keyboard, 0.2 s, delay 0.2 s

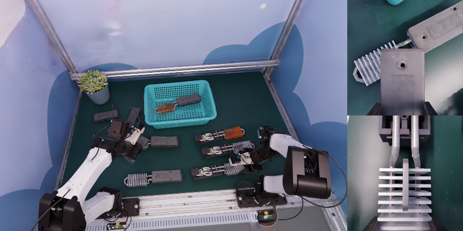R 271 912 345, -52 85 -8, -17 -1 99, 53. L -192 833 407, 23 89 40, 87 -1 -49, 45. Camera 936, -2 82 57, 100 3 0

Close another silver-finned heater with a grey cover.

R> x17 L> d16 r4 s3 e3 x16
